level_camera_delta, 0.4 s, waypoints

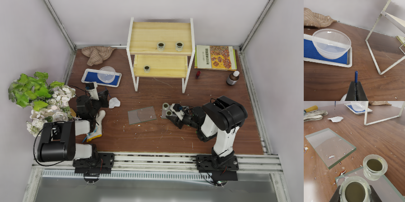R 79 922 392, -81 35 47, 50 1 87, 34. L -266 851 495, 32 31 89, 92 -33 -21, 2. Camera 949, -2 89 46, 100 2 0

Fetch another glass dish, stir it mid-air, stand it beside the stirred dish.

R500500500500500500489 L501502499500501500498
